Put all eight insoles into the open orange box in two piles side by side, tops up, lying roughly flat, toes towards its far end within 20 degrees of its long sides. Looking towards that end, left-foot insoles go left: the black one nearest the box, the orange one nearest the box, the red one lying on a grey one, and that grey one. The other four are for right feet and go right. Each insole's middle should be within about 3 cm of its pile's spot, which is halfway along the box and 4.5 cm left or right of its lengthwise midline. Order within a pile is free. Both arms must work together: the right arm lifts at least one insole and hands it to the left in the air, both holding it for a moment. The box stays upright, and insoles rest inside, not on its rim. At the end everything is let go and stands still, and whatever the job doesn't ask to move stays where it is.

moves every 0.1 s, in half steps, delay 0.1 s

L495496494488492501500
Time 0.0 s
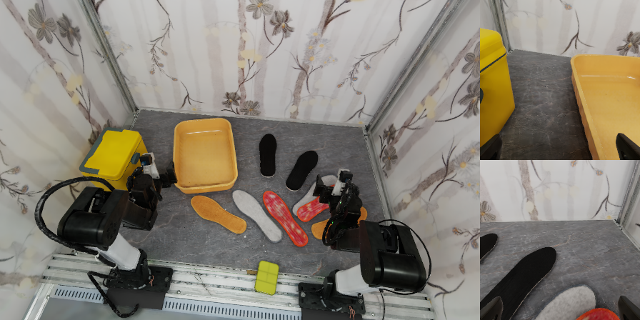C555 R587693367510518598599501490098 L427696380496522597599491507098

L493490489476482502500
L542470498476486504500
L594458516478492504500
L630490518470498505500
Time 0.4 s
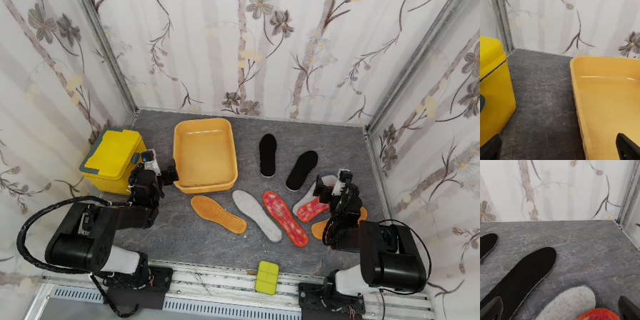C555 R587693367510518598599501490098 L436689381495526596599492507098

L630518512465496507500
L621530509463494509495
L621534509463492511495
L621524511467492513500
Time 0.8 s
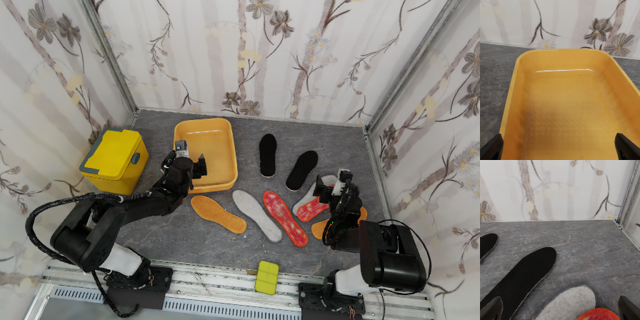C555 R587693367510518598599501490098 L462689384501541591600495501094

L624518513469494513500
L621518511469494513500
L619518509469494513500
L623518509469494513500
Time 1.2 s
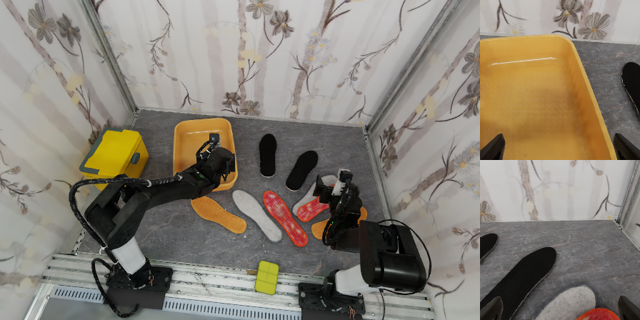C555 R587693367510518598599501490098 L488690389503552585600497498094

L625518509471496513500
L621536509471496513500
L617554507469498515500
L605580507469498517500
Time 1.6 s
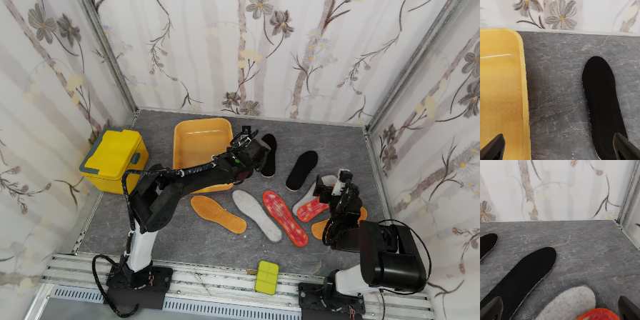C555 R587693367510518598599501490098 L514691393505561579600498495094

L599596503469500517500
L581586503475500512500
L571568506482500506500
L534540499488500505500
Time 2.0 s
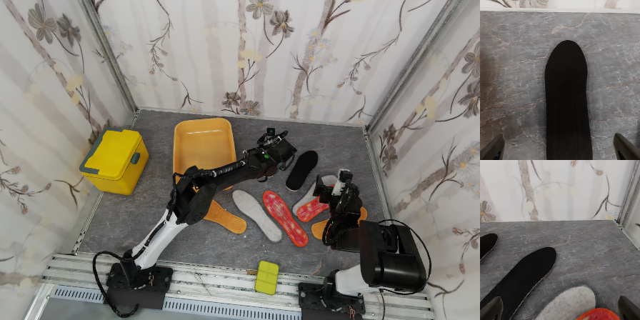C555 R587693367510518598599501490098 L533703397505568573600500494094

L510520495492498505500
L491512491495498507500
L493506495496498504500
L495506494
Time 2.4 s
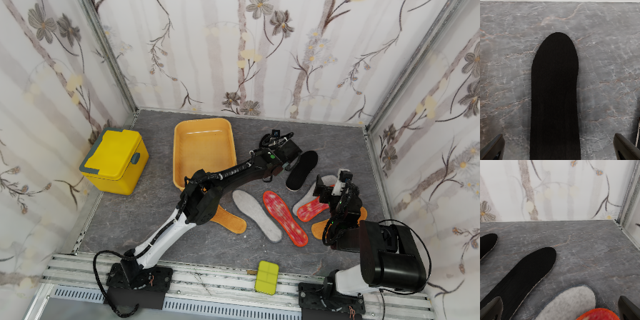C555 R587693367510518598599501490098 L534705397505570571600500493094

L495506494
L498506496
L500506498
L500508498
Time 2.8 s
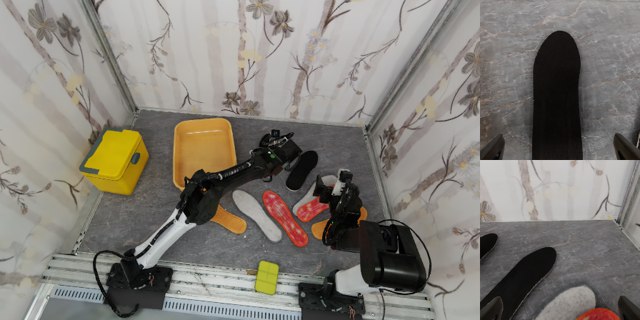C555 R587693367510518598599501490098 L534705396504571571600501494094

L500506498
hold
hold
hold
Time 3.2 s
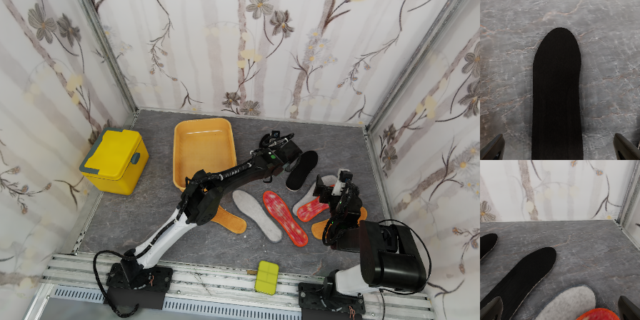C555 R587693367510518598599501490098 L534706396503571570600502494094

hold
R482542474476488498500 L506512499504500496500
R463584449449478497500 L510526497507500491500
R442596411433464494494 L505550488505502493500
R427596384425454493494 L498554480504502496500
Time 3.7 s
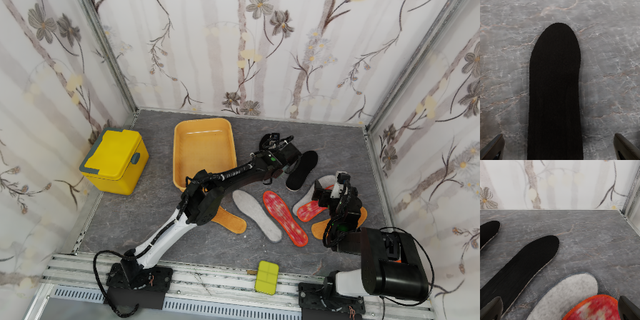C555 R585698362504532595600498496097 L533714394502572569600503493094

R420582367425450493491 L503528490505500493500
R415576359425448491494 L508504501509500489500
R411570361425446491492 L505502506507500491500
R412556367429446490494 L500508504505498493500
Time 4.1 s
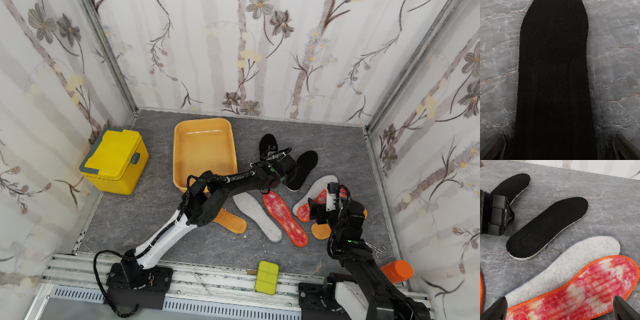C555 R574703345487555582598494519088 L534721393504571571600502493094

R417540383437448490493 L497518494
R422532393443452491495 L495530486
R438524413455460492495 L490544477496502500491
R452514434467468495500 L485556469492502503491
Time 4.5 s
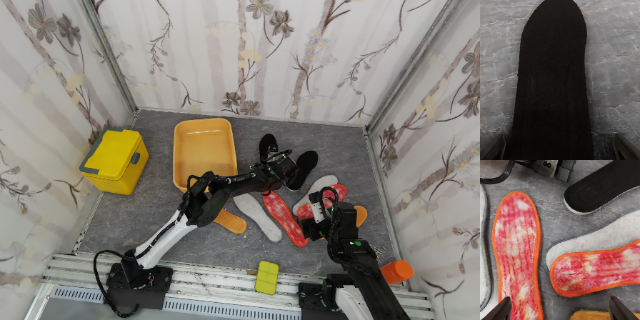C555 R561706331472575560589497545082 L534721393502566575600501496090

R472506458480480498500 L489556469486504501460
R484500477488488499500 L493558468484506501460
R491494489494494501500 L501556466480510500475
R491490495 L501556466480510500483
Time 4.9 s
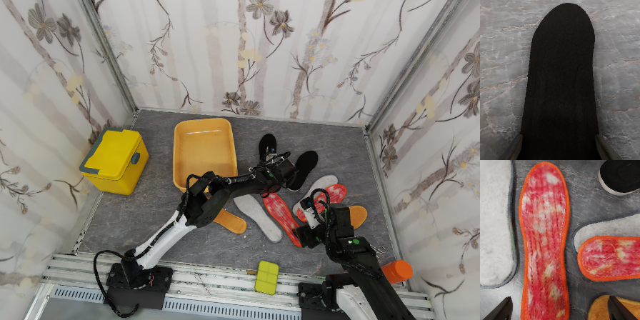C555 R559708326470580552586500550081 L532720394500563578600502498061

R492488497 L501558466478510500483
R492488499 L501558466478510500483
R494490501 L496530476474510504490
R496494498 L489502487473510508490
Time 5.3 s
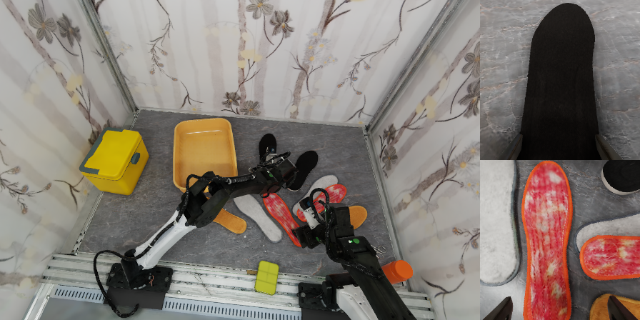C555 R558707326469580552586500551081 L532720394500563578600502498061

R498498498 L470448485473508508490
L454400480479506508490
L438356476486504503490
L424316483496500498490
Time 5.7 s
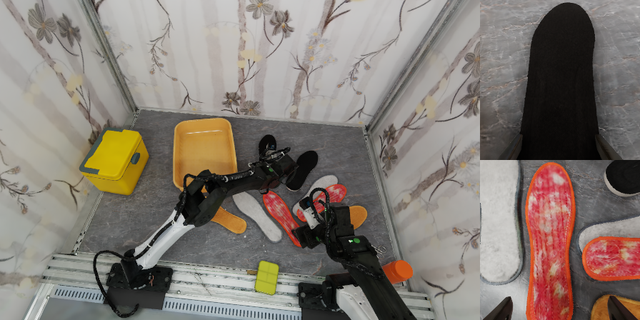C555 R558707326468580551585501552081 L529714390500571570600505495061

L397312493505496493490
L373324499511492493490
L343374492512492497490
L332410489510490501490
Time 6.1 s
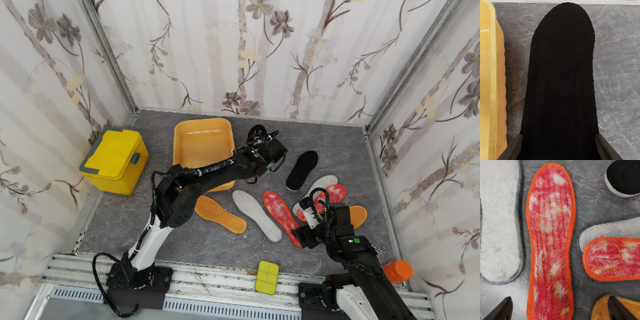C555 R558707326468580551585501552081 L512691388499571570600502499061

L330446487512492501490
L338456490516492497490
L340472490518490496490
L343478494520490496490
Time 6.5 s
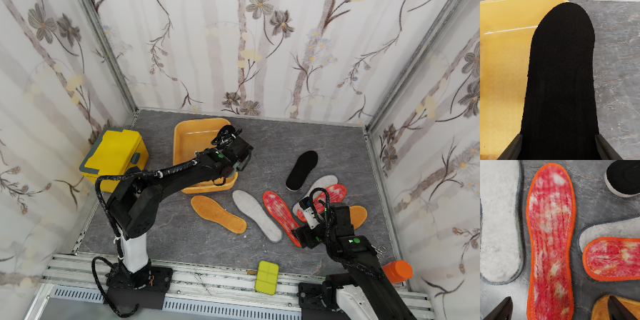C555 R558707326468580551585501552081 L482692382491572569600507506061

L361492492516490497490
L375506489512490499490
L430492500512496499490
L473476508514500497490
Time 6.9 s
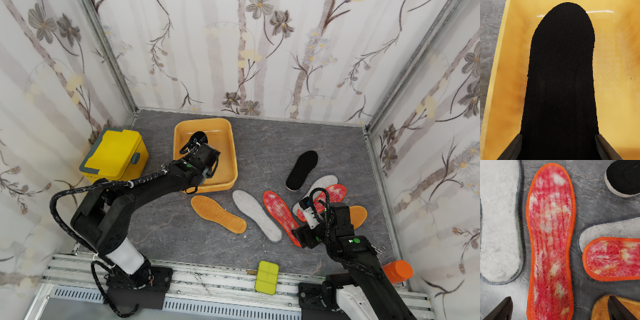C555 R558707326468580551585501552081 L459698378483573567598509515061

L502460518516504495490
L505460516516504495490
L501462512514502497490
L501462512514502497490
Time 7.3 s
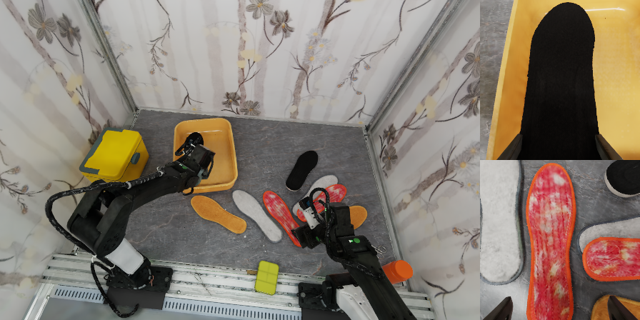C555 R558707326468580551585501552081 L459697379484571568599508515061

L499468510512502497490
L499478506508500499490
L498492502
L496502498
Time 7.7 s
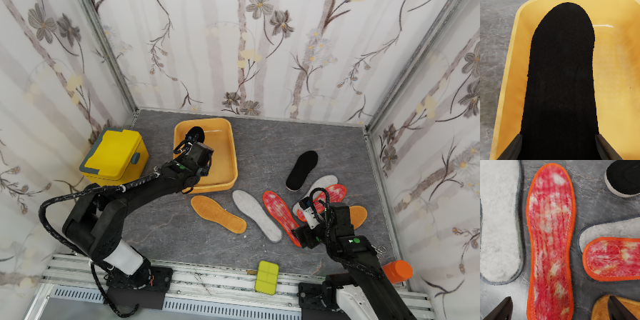C555 R558707326468580551585501552081 L460693380487568572599505513061

L494502499
L496502498
L496502500
L496502500
L496502500
hold
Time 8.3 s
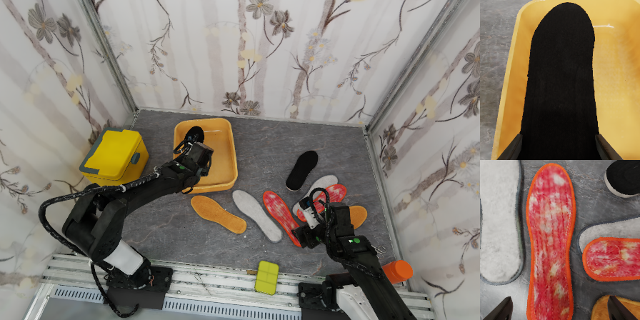C555 R558707326468580551585501552081 L459693380486568572599506514061

hold
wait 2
R488516505506502501500 L501530508484498497490
R479532512514502503500 L501556516469498495490
R482564500506504501500 L503578534467496493490
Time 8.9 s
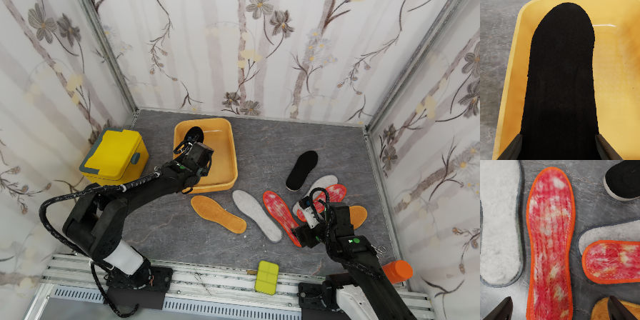C555 R555707327466578553584499554081 L459696381485571569599508514061

R495584488498506498500 L504582544471494489490
R505570491496508498500 L507578530479496490490
R507554493496506498500 L509572515485498489490
R508536495 L510558503491498491490
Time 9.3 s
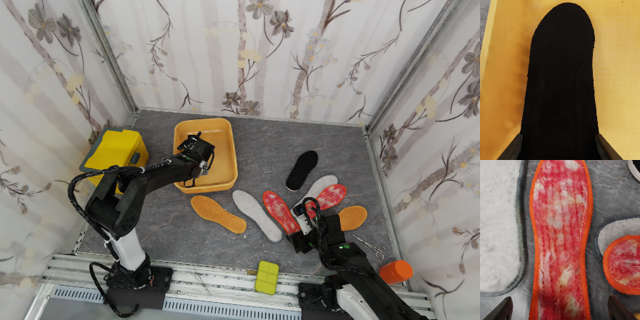C555 R554719324467580551584501554081 L457709385482579558598510516061

R510528495 L512550499495498490490
R511528491 L507550489491500493515
R511534483498504498500 L504550482488502497515
R510532481494504499460 L502542482488502497512
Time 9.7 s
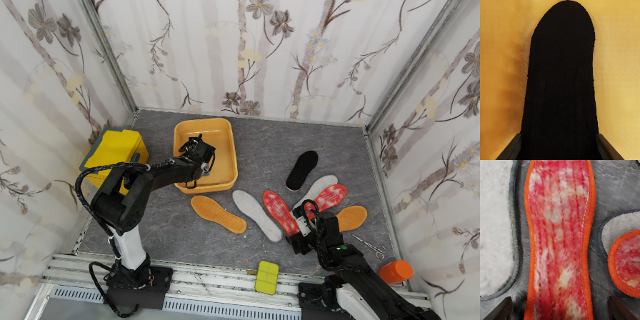C555 R555721325467578553584500554081 L457713386483579558598509517075

R509526483494504499460 L505526490492500497500
R510526481492504497474 L502498482486502499500
R511524483494504497481 L501478470480502502500
R510526481492504497482 L505432469482510500500
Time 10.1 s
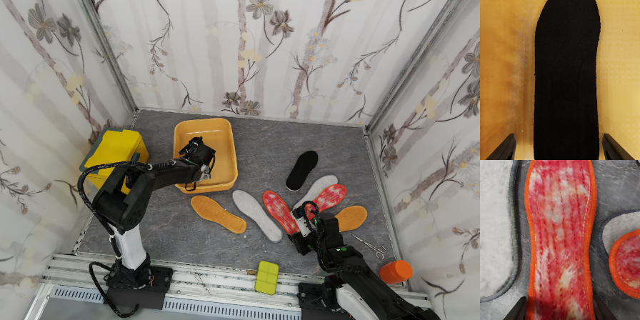C555 R554721325466578553584500554056 L456715383481582554598512517075

R510528479490504497482 L514384479491516493500
R516510472481510494490 L493360470497524486500
R519492470473516490490 L470364457497532486500
R505444488475518490490 L434396436491536487505
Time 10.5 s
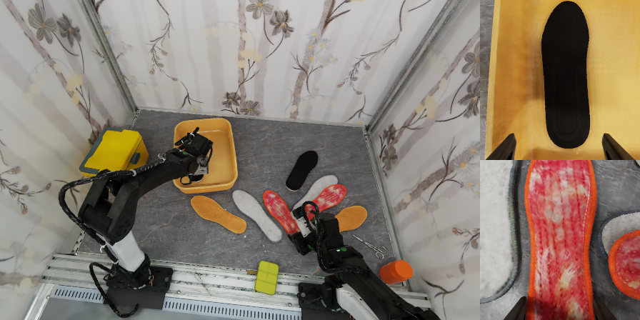C555 R555720324467579552586501552056 L455695381488582556599508509075

R489400511485518493490 L413424424487538489505
R465364539498518496490 L404450418485534491506
R456356550504522498490 L407458422487532491500
R441372562502524498490 L422464441493524491500
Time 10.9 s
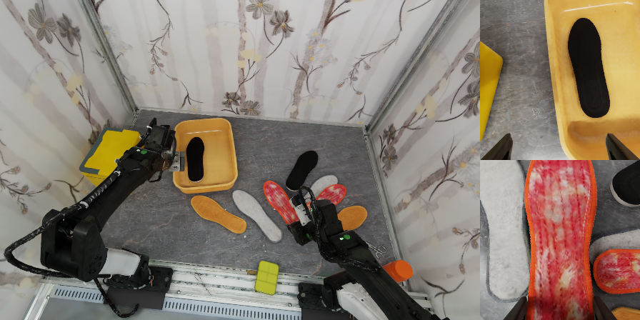C555 R548699330470579554588500548056 L436680372496582557600504501082

R432386570502526498490 L436466456497518492500
R419412580502528498490 L475484470495518492500
R409430587504528498490 L502498482495518492500
R402450593506530499490 L519502490495516492500
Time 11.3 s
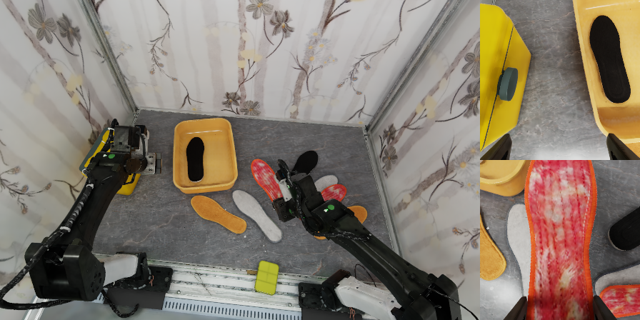C555 R533685342475580555590499543056 L425676367498582557600503499082

R400468597506530497490 L520498496497512492500
R398486598506532495490 L518498496499510492500
R396490598506530495490 L516496499499508492500
R398496598506530495490 L514496501501506494500
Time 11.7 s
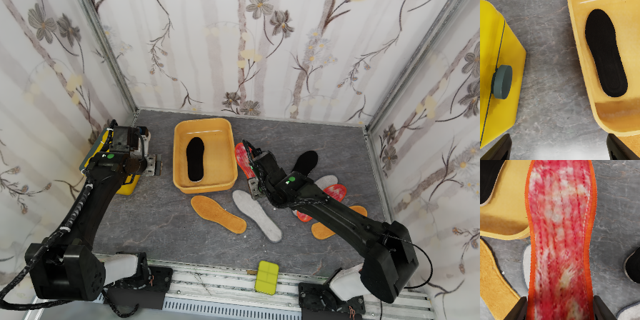C555 R514684358483581556594496533056 L426677366501583556600502495082

R400504595506532495490 L510496501
R402516593506530495490 L504494502
R400528589505528493490 L500494502
R409530579508524495490 L500494502
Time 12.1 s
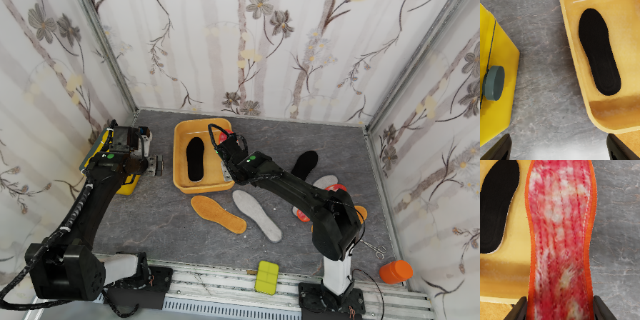C555 R494688375490580559597496522056 L428677366504583555600500493082

R414528572508520497490 L500494502
R453514540508516497490 L498494502
R486502517506512497490 L498494502
R512496499503508494490 L498496502
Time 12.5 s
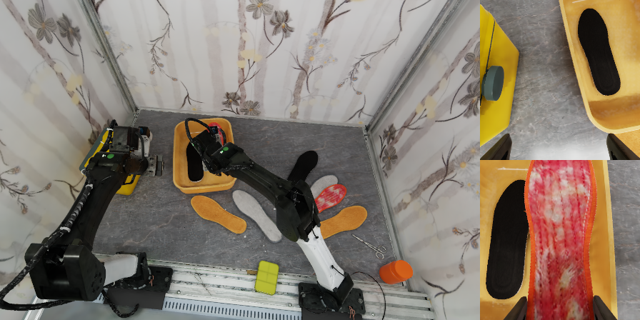C555 R482693384493579561599496516056 L428677366504583555600500493082

R510490501504506496490 L498496502
R508490501504506496490 L498496502
R506490501504506496490
R504488502504504498490
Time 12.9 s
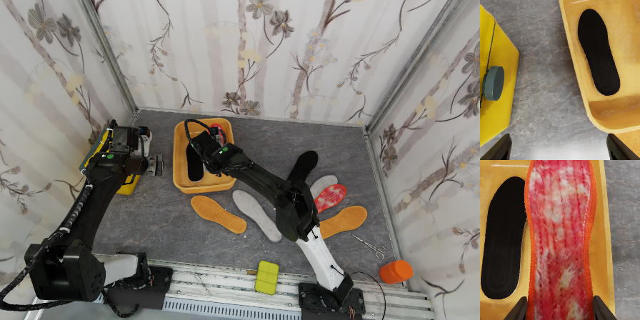C555 R483693383496579562599494514056 L428676366504583556600500493082

R500490502
hold
hold
hold
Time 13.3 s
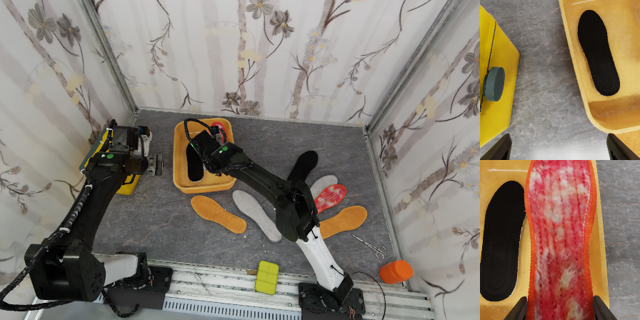C555 R484691384497578563599493513056 L428676366504583556600500493082

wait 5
R493532509490492499490
R487560517480484498490
R483588538478482500490
R486610547478484500490
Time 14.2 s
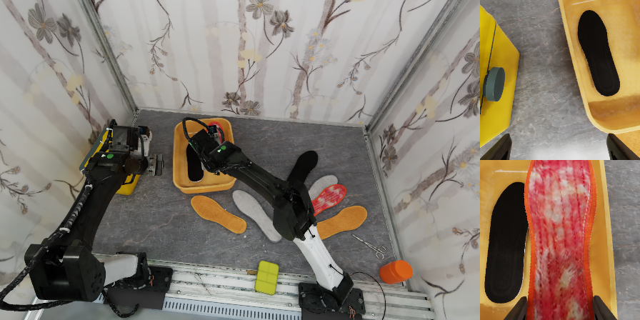C555 R480695386493579560598495517056 L428676366504583556600500493082

R499612534482488498490
R501602516486490497490
R500576496490492499490
R495562488492492501490
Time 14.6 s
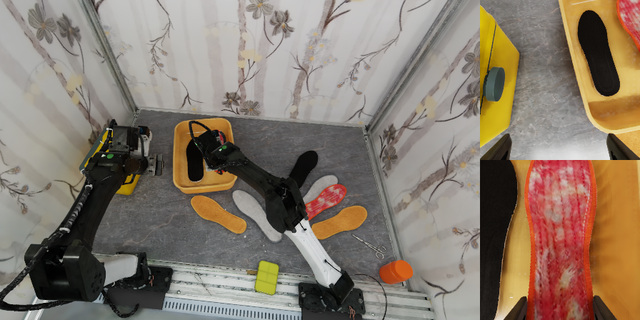C555 R483710391495584554598494518056 L428676366504583556600500493082

R497552486492492501514
R497538486492492501514
R495520490494494501512
R495510492496494500500
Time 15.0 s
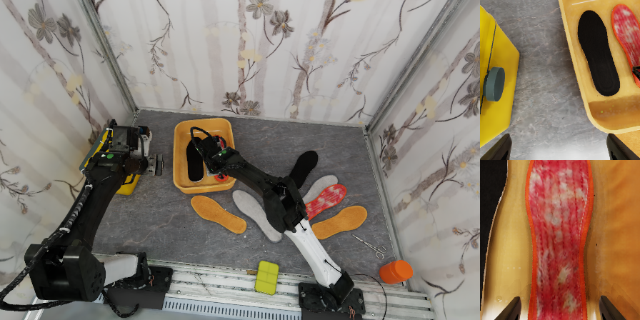C555 R483715390495585552598493519067 L428676366504583556600500493083

R501484484492494497500
R502458476490492495500
R496404474496488500500
R493372470501484506500
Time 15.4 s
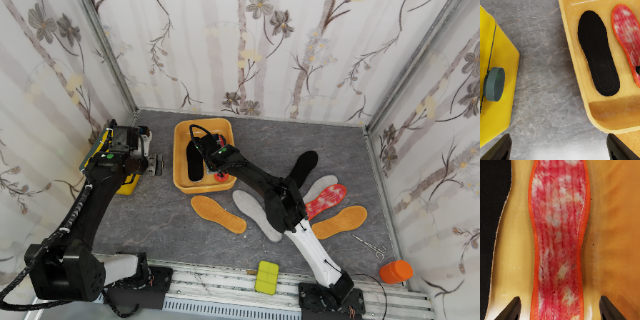C555 R483709390495585553598493520067 L428676366504583556600500493083

R511360445505474512500
R524336428510466517500
R557372398510462517505
R570416391512458519505
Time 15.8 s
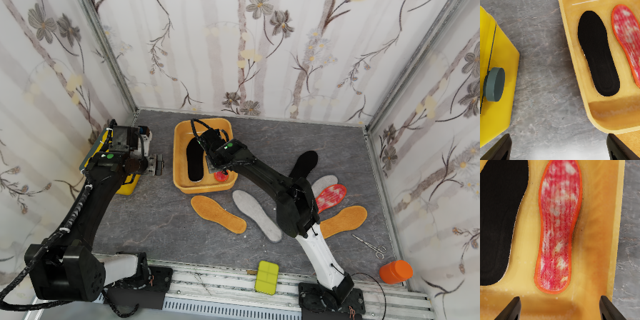C555 R488691379488584552595495530069 L428676366504583556600500493083

R586492382505458514507
R586536388503458510505
R583552396503458510506
R583550398505458512500
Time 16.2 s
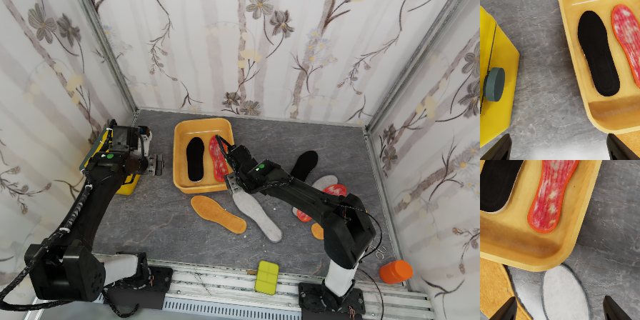C555 R507696357480586547589496546075 L428676366504583556600500493083

R582542402505462514506
R582540402505464514505
R567532422505472514505
R552528435503478512500
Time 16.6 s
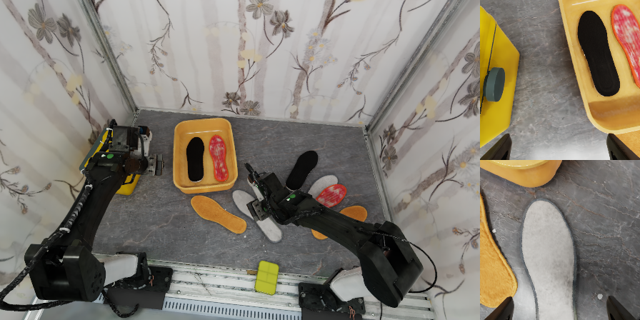C555 R525705340473586543582497557080 L428676366504583556600500493083

R521512464505482510500
R502504482503486510500
R491498493503488508500
R493500493501492508500
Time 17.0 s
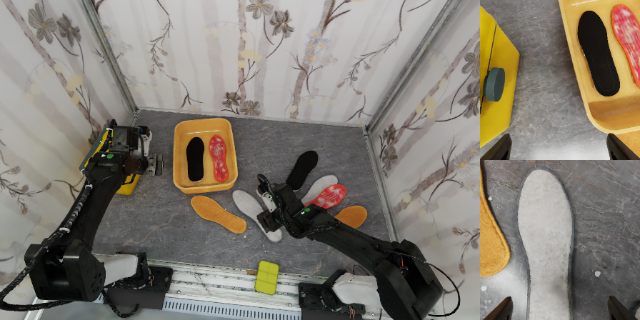C555 R528707337470585543580498560081 L428676366504583556600500493083

R495502490501492506500
R495502490499494506500
R497502492499494506500
R498500496
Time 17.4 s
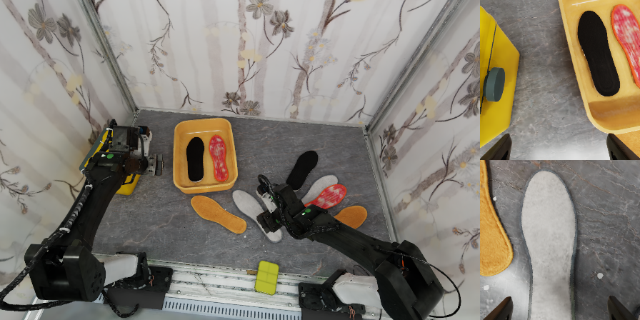C555 R528707336467584542578499562081 L428676366504583556600500493083

hold
hold
hold
hold
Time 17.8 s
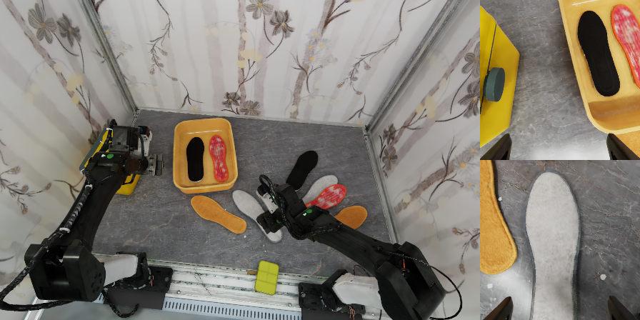C555 R527707336465584542577501563081 L428676366504583556600500493083

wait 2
R493512507504504502500
R483522512509506505500
R485542507506506503500
R484558503
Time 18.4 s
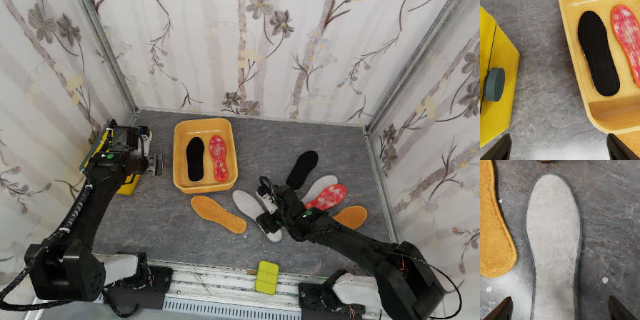C555 R526710336463582543577501563081 L428676366504583556600500493083

R492560503502504500500
R496554504502504498500
R497540508
R497532508
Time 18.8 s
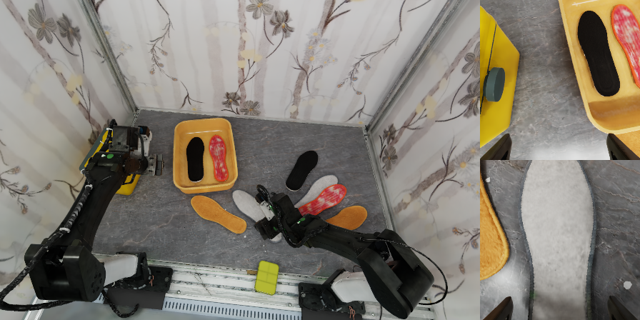C555 R526719334464583542577501563081 L428676366504583556600500493083

R499528506
R502526502
R506528497500506498496
R513538487493504495500
